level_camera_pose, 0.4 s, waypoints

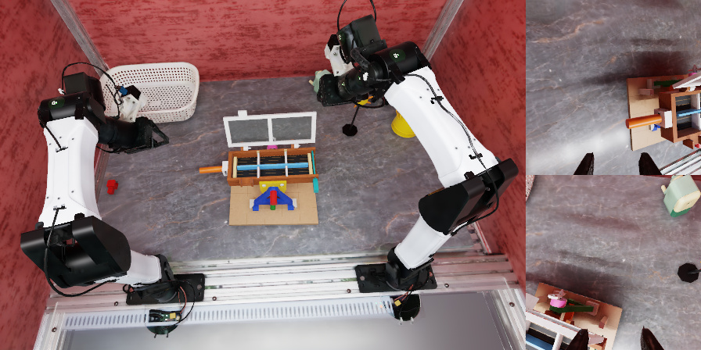R 147 543 526, -25 82 52, 96 12 27, 35. L -271 589 428, 42 82 39, 90 -42 -8, 33. Camera 831, -2 87 49, 100 2 0
R537636381475582552596512527035 L432647357542582539590458492033

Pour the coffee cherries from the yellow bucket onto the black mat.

R548636388473583548584545470035
